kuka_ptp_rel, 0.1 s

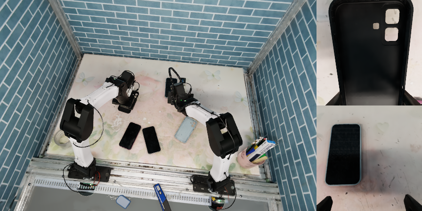R joints 30 110 70 -10 21 22, 449 -115 72, 69 -2 -72, 0 -100 2, 93. L joints -19 109 81 -54 -2 -6, 364 181 65, 15 -2 -99, -23 -97 -1, 74. Camera -128 -24 988, 48 3 -88, 10 -100 2

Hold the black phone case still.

R: GRIP(94.0)
L: PTP_REL {A1 -0.76, A2 0.72, A3 0.81, A4 -0.79, A5 -1.07, A6 -5.62}
L: GRIP(62.7)
